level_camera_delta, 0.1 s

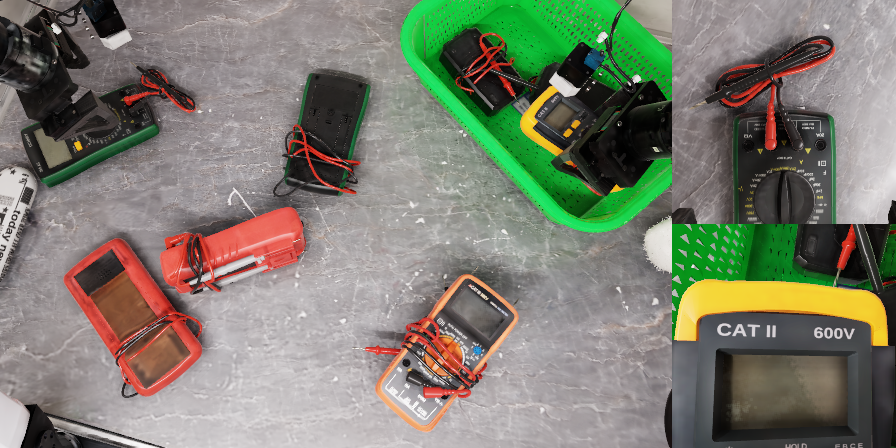R 295 641 294, -33 89 31, 66 -1 75, 68. L -300 646 365, 36 92 19, 48 -1 -88, 88. Camera 750, 0 96 29, 100 0 0

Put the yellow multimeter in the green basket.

R496539506497498502495 L500500500500500500501
